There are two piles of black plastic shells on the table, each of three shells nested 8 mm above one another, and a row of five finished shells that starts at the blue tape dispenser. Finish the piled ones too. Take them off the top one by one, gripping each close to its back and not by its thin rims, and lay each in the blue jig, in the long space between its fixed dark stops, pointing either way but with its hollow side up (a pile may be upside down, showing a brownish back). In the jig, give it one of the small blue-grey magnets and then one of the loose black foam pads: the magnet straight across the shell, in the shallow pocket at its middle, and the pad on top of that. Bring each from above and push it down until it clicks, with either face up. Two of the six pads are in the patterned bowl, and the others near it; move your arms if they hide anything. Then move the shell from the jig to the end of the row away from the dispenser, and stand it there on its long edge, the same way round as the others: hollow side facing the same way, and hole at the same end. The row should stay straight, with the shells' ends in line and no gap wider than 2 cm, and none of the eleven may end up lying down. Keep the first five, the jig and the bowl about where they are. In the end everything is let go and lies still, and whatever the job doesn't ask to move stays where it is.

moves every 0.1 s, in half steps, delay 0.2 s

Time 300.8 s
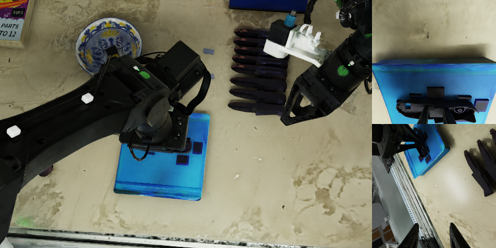C572 R528679311444576467552563558039 L478705308506600499599494485015

L506496501
L506496503
L506496503
L509474507504500496500
L511450511505500493500
L509436511505500493500
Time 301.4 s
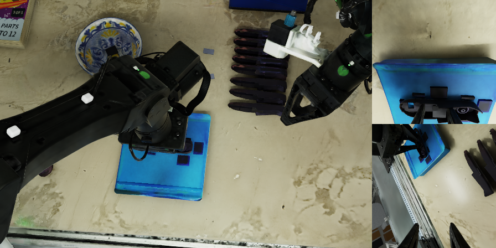C572 R528679311444576467552563558039 L478705308505600499599495486026

L503426510505500493500
L498436502506508495514
L496452496504516498514
L496462496504532500508
L500466498506544499500
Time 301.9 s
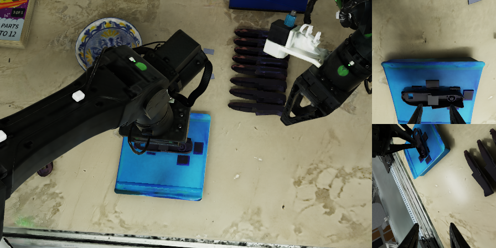C572 R528679311444576467552563558039 L480698310507600501599493485036

L502466500508552499500
L506468501508556497500
L504474500508558499500
L504480500506560499500
L502486500506562499500
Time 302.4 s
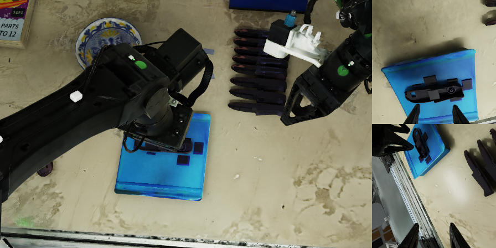C572 R528679311444576467552563558039 L480696309507600500592494462040

L502488500506562499500
L502492500504560500500
L504496498504560500500
L504496498504560500500
L506496499504562500500
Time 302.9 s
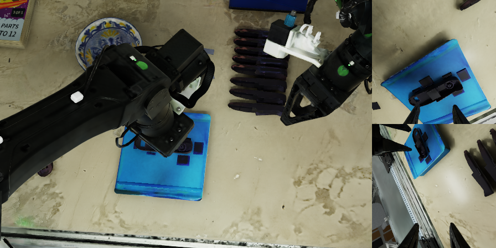C572 R528679311444576467552563558039 L480696308507600500574495433040

L506496499504562500500
L506494499504562500500
L506494499504562500500
L506494501504560500500
L508494501504560500500
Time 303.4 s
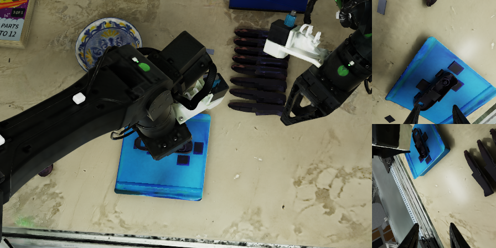C572 R528679311444576467552563558039 L480696308506600500548497412040

L508494503504560500500
L508492503504562500500
L508490503504562500500
L508490501504562500500
L506492499504562500500
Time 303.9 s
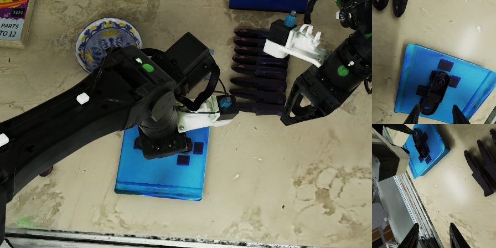C572 R528679311444576467552563558039 L481696308506600500516499401040

L504498500502546500500
L504504502502530500500
L504510502500516500500
L504516502500510500500
L502514500500508500500
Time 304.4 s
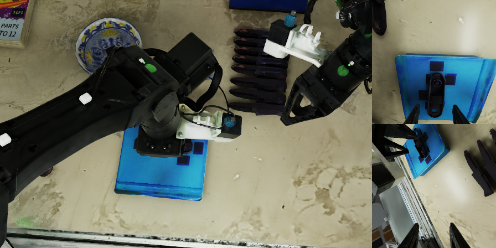C572 R528679311444576467552563558039 L482697308507600500489501401040

L500512498500506500500
L498508496
L498504498
L498502498
hold
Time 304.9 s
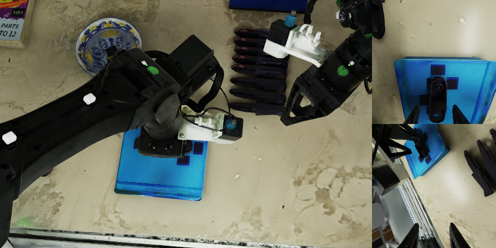C572 R528679311444576467552563558039 L483698308507600500488501401040

L498502498
L498502498
L498502498
hold
L498502498
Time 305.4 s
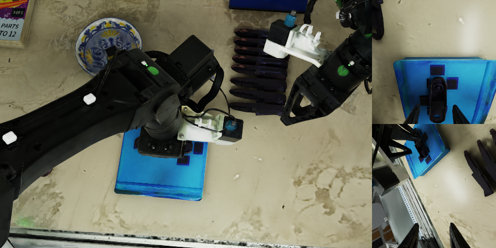C572 R528679311444576467552563558039 L483698308507600500486501401040

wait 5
L498510496
L498518496
L500520496
L506518503
L511514507
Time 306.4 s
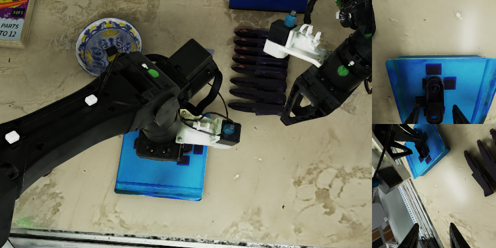C572 R528679311444576467552563558039 L481701307505600498486499401040

L513514507
L511510505
L511510505
L511512505
L511510505
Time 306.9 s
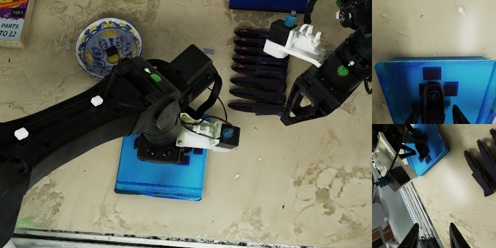C572 R528679311444576467552563558039 L481704307505600498486499401040

L508506503
L509500505
L511498505
L508498503
L508498503
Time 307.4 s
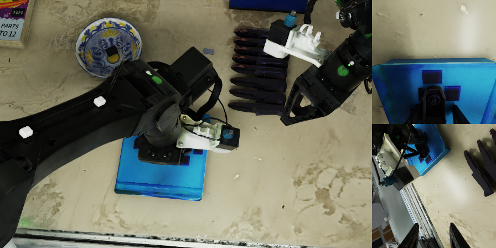C572 R528679311444576467552563558039 L482705307505600499486499401040

L506498503
L504498504
L502498502
hold
hold
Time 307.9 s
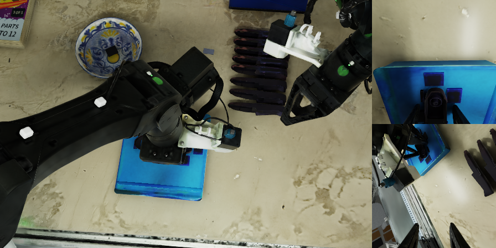C572 R528679311444576467552563558039 L482705307507600500485501401040

L502498500498500500460
L502498500498500500460
L502498500498500500475
L500498500500500500475
L502498500500500500475
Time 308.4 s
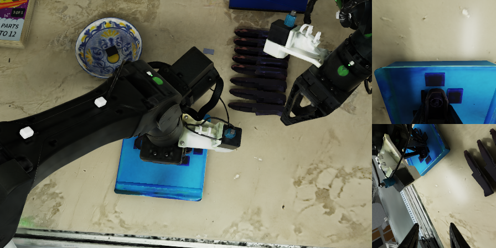C572 R528679311444576467552563558039 L483705307507600500485501401026

L504474504502500498490
L507452507504500496490
L505440508504498496490
L501434506504498496490
L494440501
L492444501
L500460498510504495490
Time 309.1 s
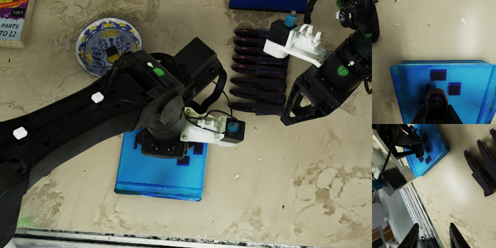C572 R528679311444576467552563558039 L484700308507600500486501401026

L510472495516510494490
L523480494527520491490
L531486493537526490490
L536490498543530490490
L541486508549530487490
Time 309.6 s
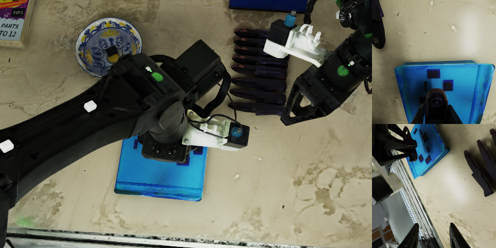C572 R528679311444576467552563558039 L486696306509600503481505402026

L544480518553530485490
L546474519554530482490
L550466521554530480490
L552464521556530480490
L554462521556530480490
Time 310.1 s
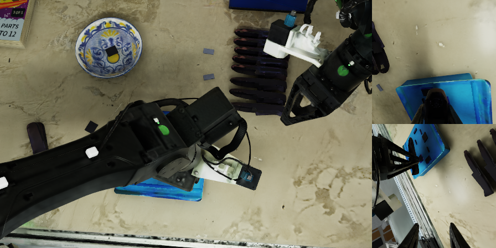C572 R528679311444576467552563558039 L493698301517596523460528413026

L554460521556530480490
L554458521556528478490
L554454521556528476490
R476500500 L556450518556528476490
R452500499500498502500 L558446518556528474490
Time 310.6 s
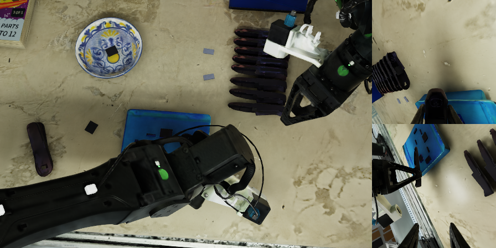C572 R528679311444576467552563558039 L501697299529587539447549431026

R430500503 L556444518554526474490
R420498506 L548446519548520475490
R427498513 L540444520542516476490
R437502516498506502500 L536446520536512478490
R457506514496506502500 L526450519528506481490
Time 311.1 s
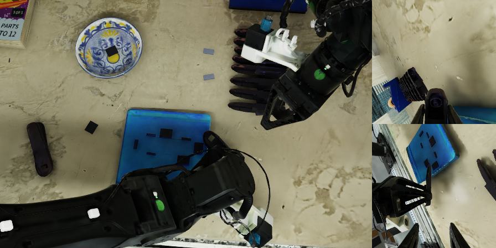C572 R518679310446577467550562560039 L509696298545573551440567457027

R467512509496506502500 L518454518520502484490
R472518505498504504500 L510462515517498486490
R472522501 L505468514513498489490
R476524496 L503470514513496491490
R477524494 L503470514511496491490
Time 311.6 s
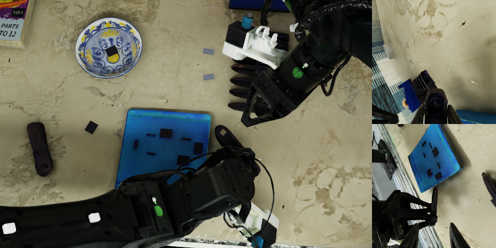C572 R513680311445577468551561560039 L512693299550568554441572464027

R478522496 L501472512511496491490
R479522494 L503476508507498491490
R479518496 L502486504504498496490
R484514498 L502494502
R488510499
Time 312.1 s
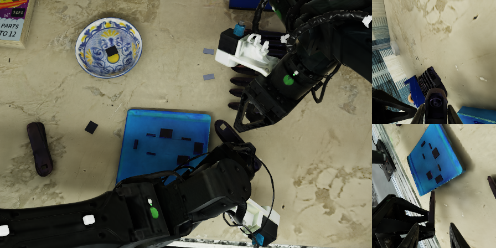C572 R511683310445577468552562560039 L512690300552563558444576467027

R490508499
R490508497
R492508497
R494508499
R498506498
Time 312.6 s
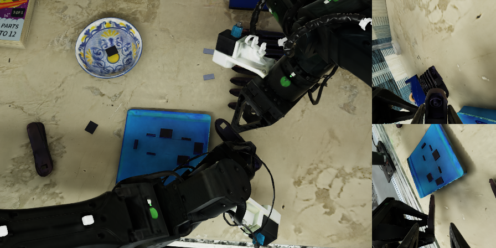C572 R510684310444577468551562559039 L512690300552563558445577467027

hold
hold
hold
hold
hold
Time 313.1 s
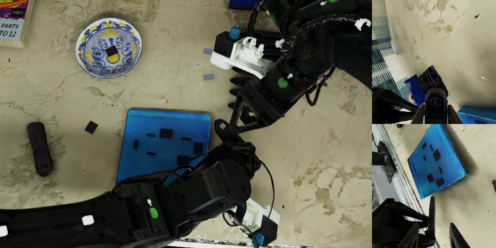C572 R509684310444576467551563559039 L512690300552563558444576467027

hold
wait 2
R496508496
R489514495
R487518493
R488512497
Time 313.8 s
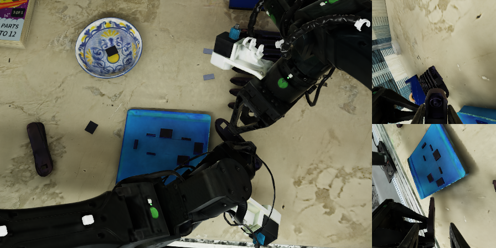C572 R509685309444576467551563558039 L512689300552563558444576467027

R490512501
R490512501
R488514499
R490510499
R490508501
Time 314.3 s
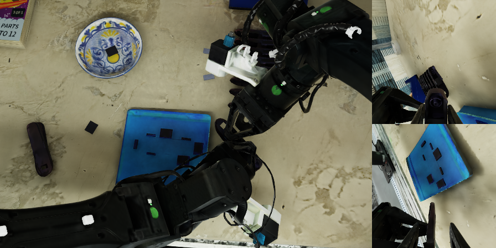C572 R507688308444576467551563558039 L512689300552563558444576467027

R492508503
R494508503
R496506502
R498504502500502500461
R498502502500502500461
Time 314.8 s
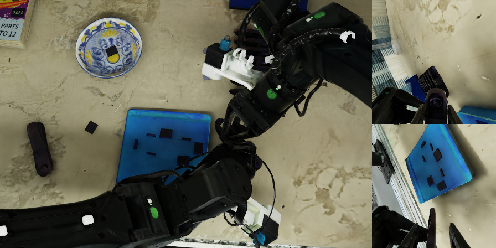C572 R506689307444576467551563559039 L512689300552563558444576467027

R498502502500500500483
R500502504502500500494
R500502504502500500494
R500502504502500500494
R500502504
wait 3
L502500500502502498523
L502500500502502498523
L500500500502500498520
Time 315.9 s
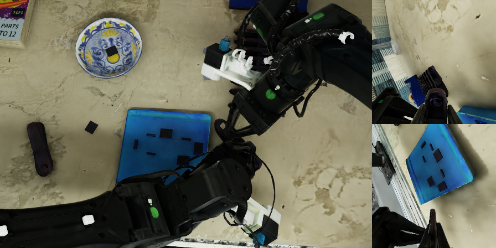C572 R505689307443575467551564557007 L512690300552563558444576467027

R504500498 L498504500
R504500498 L494506499
R504500498 L494508499
R506504501 L487498489
R511506507 L478490480
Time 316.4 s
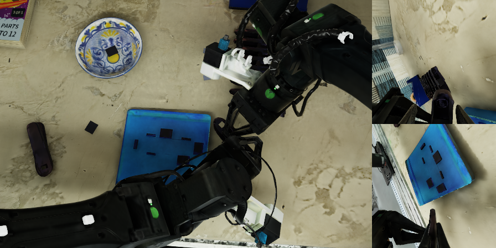C572 R505689308443576467551563558007 L513689301553562558446578467048

R513510509 L471480473
R515512513 L469468469
R511510509503496494494 L464476484496490500500
R507506505509488491494 L459492496492480499500
R505502510516480484494 L444510508486466497500
R506498516522474482494 L435514513483456494500
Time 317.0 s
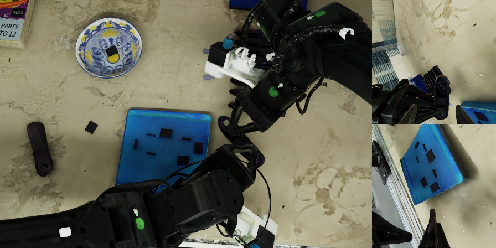C572 R507692309445577467551562559007 L510684296554561558447578468048

R506498518528468477494 L429512515481450490500
R510500517528468475494 L427508517481446488500
R514504517527466473494 L427506515480446486500
R516504518527468473494 L423508518480444486500
R518504518529466473494 L421510518480442486500
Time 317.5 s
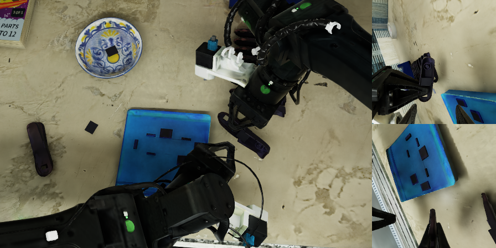C572 R508693312459587472546547575007 L502686297544565562460576449048

R518502520529466473494 L421512518481442488500
R516502522529466473494 L421512516479442488500
R515502525529468473494 L419512516479442488500
R517502524529468471494 L421508516481442488500
R517500524531468471494 L423504514483444488500
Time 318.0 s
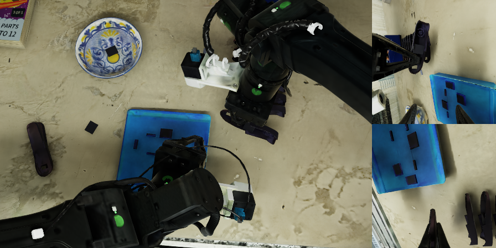C572 R510694316478596481534526590007 L491688300530570565485571431048

R515500527531468473494 L425504514483444488500
R513498529531468473494 L427502513482444486500
R509504525524476481494 L427500513482444486500
R504510522517486488494 L431498511482446486500
R502512516512494495494 L434498507480446484500
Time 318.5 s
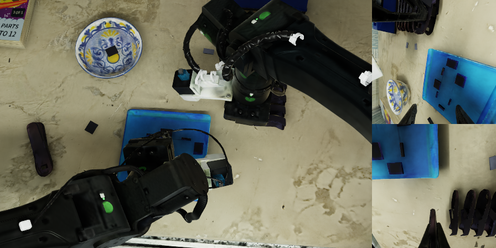C572 R512696318496600495517506598007 L479691303515576564514562423048

R503516510506498495494 L436498507480448484500
R501514506 L438496506480448482500
R498510504 L440496504480448484500
R498506504 L442496504480448484500
R500504502 L442496502480450484500
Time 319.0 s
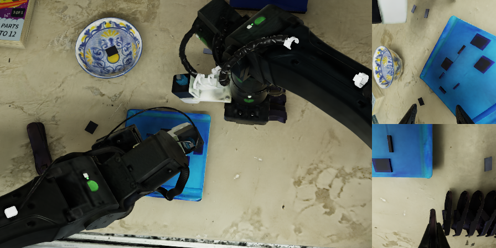C572 R513698320499600499513501599007 L466693306501583556547550427048

L440498502480450484500
L440498500480450484500
L444496500480450484500
L446496500480450484500
L446496500480452484500
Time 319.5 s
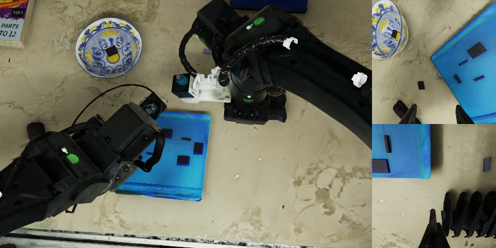C572 R513698321500600500513500599007 L456695308493588547570538439048

L445498498480452484500
L445498496478452486500
L447498495478452486500
L447500495478452486500
L447506493476454486500
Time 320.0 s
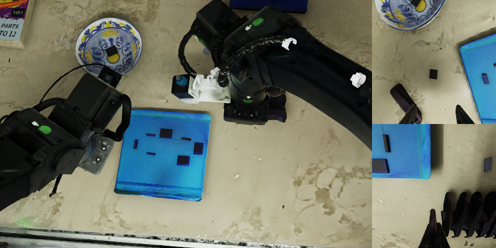C572 R513698321500600500513500599007 L446695310490593534589524461048

L447506491474454487500
L449506493474454485500
L451504493474454485500
L451504491474454485500
L453502489474454485500
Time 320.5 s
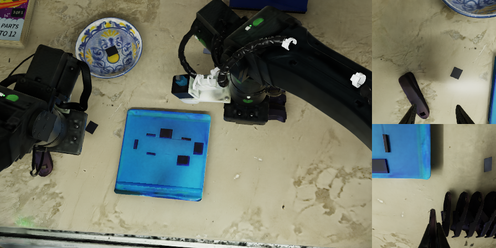C572 R513698321500600500513500599007 L434697313491598520599511492048

L455502489474456485500
L470500485479468488500
L476500484481472490500
L478500482481474490500
L474498487481472492500
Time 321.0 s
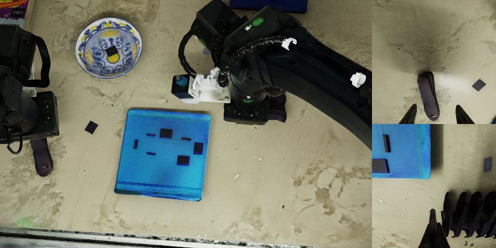C572 R513698321500600500513500599007 L426698314495599509599504515048

L478498486483476494500
L488502483485486495500
L496506480488492497500
L498512480490494497500
L498516480490496499500
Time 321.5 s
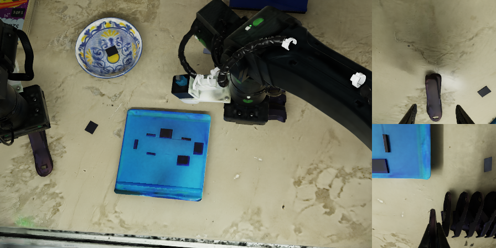C572 R513698321500600500513500599007 L422699315498600504596500527048

L496516480490496499500
L496514478490496499500
L496510478490496499500
L496508476490496499500
L496506476488496499500
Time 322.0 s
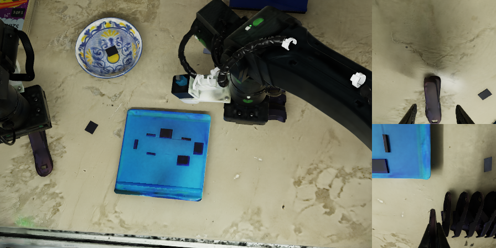C572 R513698321500600500513500599007 L423701315499600505596499528048

L495506474488496499500
L498506476488496501500
L498504480490498501500
L499502486494498501500
L499500492
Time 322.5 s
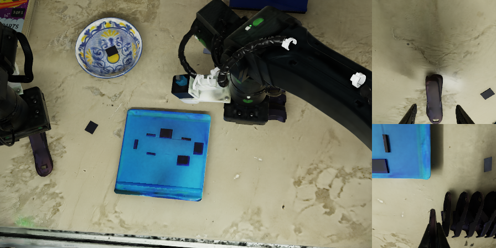C572 R513698321500600500513500599007 L422701314499600501596500529048

hold
hold
hold
hold
R500516502 L500506504502496500500
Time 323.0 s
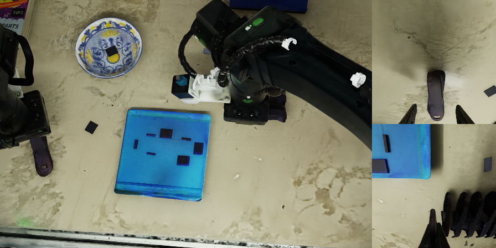C572 R513698321500600500513500599007 L422702312499600499595501530048

R502528504 L498510504502492500500
R505536506 L496514504502488500500
R503530508 L497514508502488500500
R499522510 L497518510502492500500
R497516510 L499520510
R499516510 L499520508
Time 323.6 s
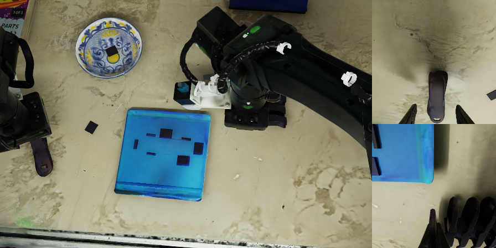C572 R514704320501600499513501599007 L422703312499600499594501534048

R501514508502500500494 L499516510
R501514508 L499516512
R501516508 L499518510
R503514510 L501518508
R503510508 L499512508
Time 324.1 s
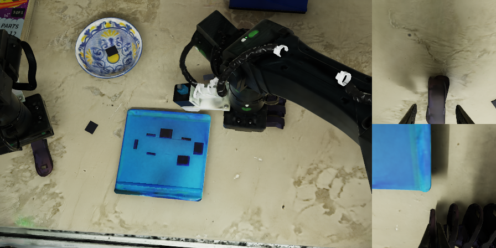C572 R513707320501600500513500599007 L422707312499600498594501535048

R503504508 L499506510
R503500508 L499504510
R505500508 L501504508
R505500508 L501504508
R503500506 L501502506
